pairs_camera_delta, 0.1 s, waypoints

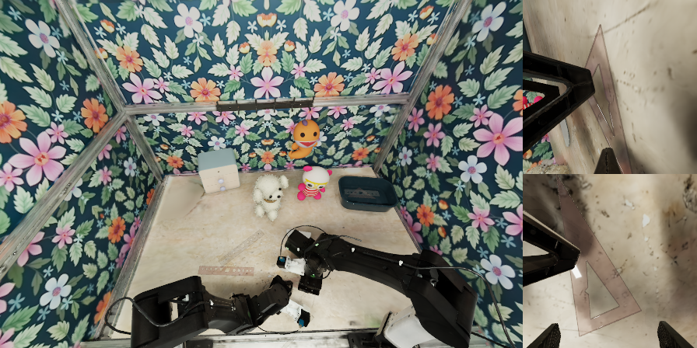R 164 364 733, 1 68 73, 30 -70 65, 75. L 99 385 737, 60 -3 80, -33 90 28, 0. Camera 824, -3 -69 -73

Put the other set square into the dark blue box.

R: position x=+4 y=+16 z=+14 rotation rx=-0.8 ry=+1.5 rz=+0.0 grip=+1 | L: position x=-2 y=+11 z=+12 rotation rx=+0.1 ry=-0.2 rz=+0.0
